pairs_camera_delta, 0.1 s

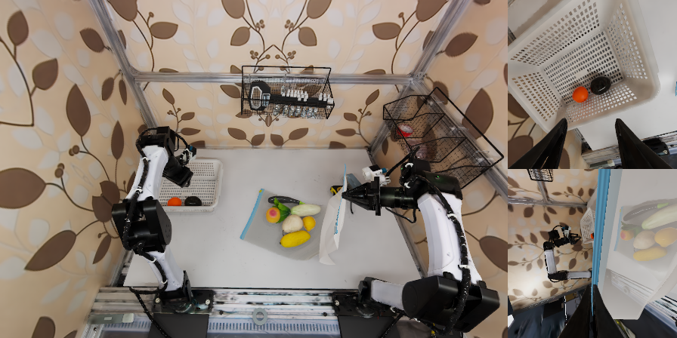R 278 79 664, -86 2 52, 38 70 61, 3. L -283 43 850, -1 47 88, 87 43 -23, 64. Camera 889, 0 -63 -78

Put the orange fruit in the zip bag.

R: position x=+0 y=+0 z=+0 grip=-3 | L: position x=-27 y=-1 z=+0 rotation rx=-1.0 ry=-1.5 rz=-6.5 grip=+1
